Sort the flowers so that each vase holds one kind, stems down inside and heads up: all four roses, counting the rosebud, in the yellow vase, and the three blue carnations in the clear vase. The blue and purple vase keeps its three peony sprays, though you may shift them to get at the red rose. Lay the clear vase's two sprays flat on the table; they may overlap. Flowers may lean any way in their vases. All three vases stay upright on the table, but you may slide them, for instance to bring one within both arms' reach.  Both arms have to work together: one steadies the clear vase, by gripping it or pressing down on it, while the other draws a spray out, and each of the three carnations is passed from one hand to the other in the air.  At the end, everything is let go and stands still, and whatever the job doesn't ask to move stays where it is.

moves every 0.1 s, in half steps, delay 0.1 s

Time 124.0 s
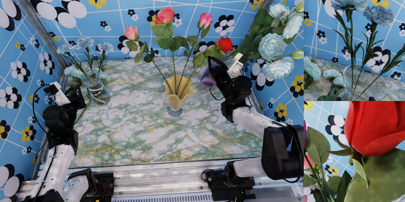C558 R554629387465475591538585537004 L417639358493502600594466507027

R500484496506500502497
R500492498
hold
hold
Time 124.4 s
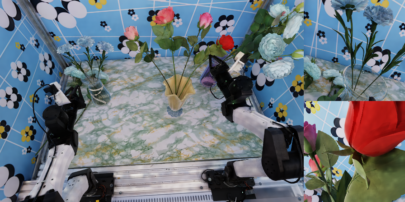C558 R554626386466472590537583541004 L417639358493502600594466507027

R500504500
R500504500
R500504500
R500504500
R500504500
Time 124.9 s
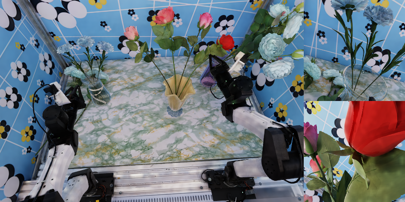C558 R554626386466471590537583541004 L417639358493502600594466507027

R500504500
R500504500
R500506502
R500506502
R500506502
R502524504
R504540504
R504552506
R506566508
R506558506
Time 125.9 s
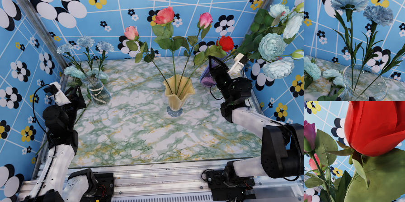C558 R554629386466471589537584541004 L417639358493502600594466507027

R504542502
R502524500
R502518500
R502520500
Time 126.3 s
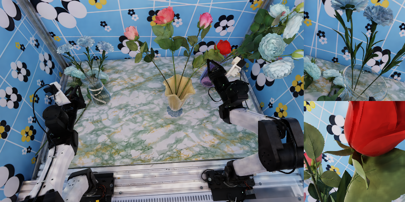C558 R554633387466472590536584541004 L417639358493502600594466507027

R502522500
R504524500
R504522502
R502512502
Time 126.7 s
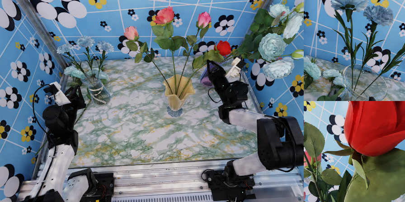C558 R554634386466472590536584541004 L417639358493502600594466507027

hold
hold
hold
hold
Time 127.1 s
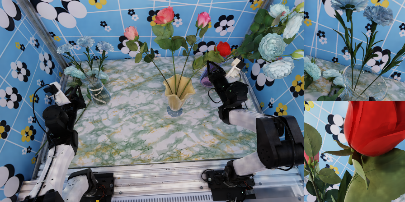C558 R554635387466472590536584540004 L417639358493502600594466507027

hold
R500502500500500500537
R500502500500500500537
R500502500500500500525
hold
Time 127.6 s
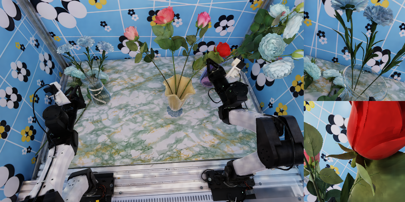C558 R554635387466471589536584541039 L417639358493502600594466507027

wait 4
R507506484
R514512467
R523516441
R529502419
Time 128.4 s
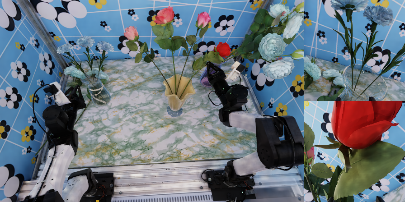C558 R556640384466475591537585537040 L417639358493502600594466507027

R530486404510498501500
R530480398512498501500
R523480409510496501500
R518484425508496500500
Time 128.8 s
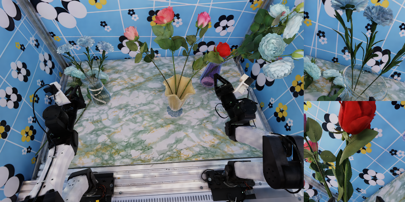C558 R562642370468475591538585537040 L417639358493502600594466507027

R509490450504494500500
R504498466
R499502484496494502500
R496504492496496502500
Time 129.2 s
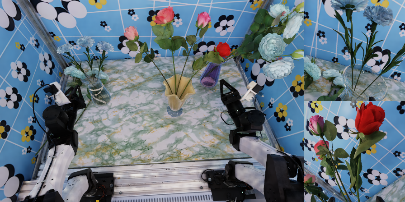C558 R565640362467471590538583541040 L417639358493502600594466507027

R494502496
R496502498
R496500498
R498498498
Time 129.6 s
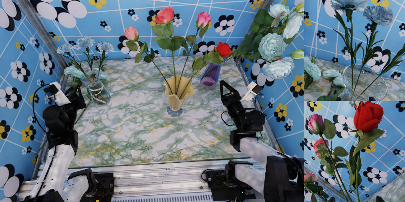C558 R565641361467472590537584540040 L417639358493502600594466507027

R498498498
hold
hold
hold
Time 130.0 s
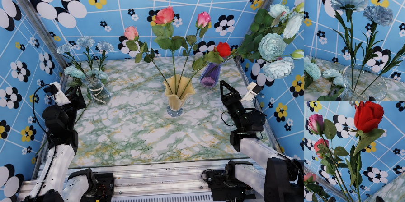C558 R565641361467472590537584540040 L417639358493502600594466507027

hold
hold
hold
hold
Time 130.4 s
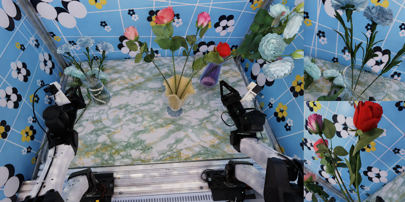C558 R565641361467472590537584539040 L417639358493502600594466507027

hold
hold
hold
hold
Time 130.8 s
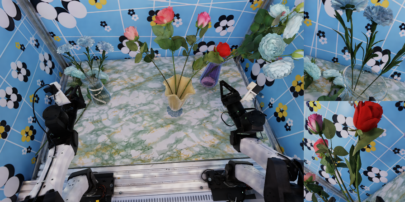C558 R565641361467472590537584539040 L417639358493502600594466507027

hold
hold
hold
hold
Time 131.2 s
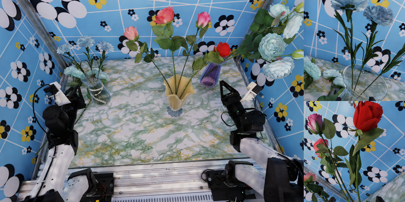C558 R565641361467472590537584539040 L417639358493502600594466507027

done
